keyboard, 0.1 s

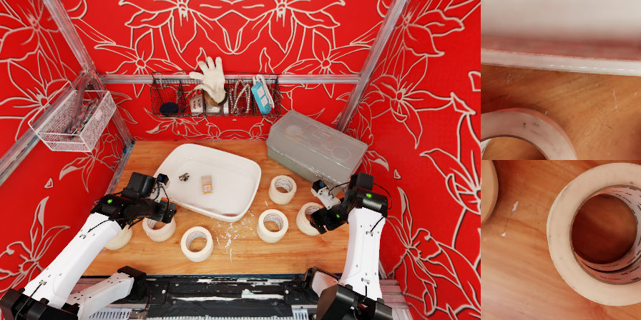R 284 691 327, -16 94 32, 89 0 45, 87. L -282 711 373, 13 88 46, 96 2 -29, 87. Camera 880, 0 76 65, 100 0 0

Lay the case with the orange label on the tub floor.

-
